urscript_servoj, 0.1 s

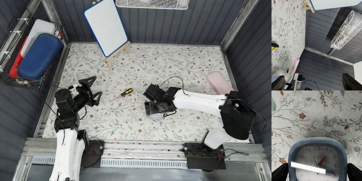R joints 55 90 55 -41 11 42, 201 -66 63, 27 8 -96, 20 -98 -2, 91. L joints 11 26 17 -6 41 -96, 248 239 205, 84 -51 -20, 31 15 94, 93. Camera -169 45 885, 51 0 -86, 3 -100 1
servoj([0.9519, 1.5790, 0.9658, -0.7226, 0.1935, 0.7363]) # right
rq_move(6) # right
servoj([0.1967, 0.4593, 0.2918, -0.0993, 0.7143, -1.6716]) # left
rq_move(1) # left

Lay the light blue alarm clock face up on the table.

servoj([0.9462, 1.6108, 0.9548, -0.7417, 0.1788, 0.7168]) # right
rq_move(33) # right
rq_move(0) # left
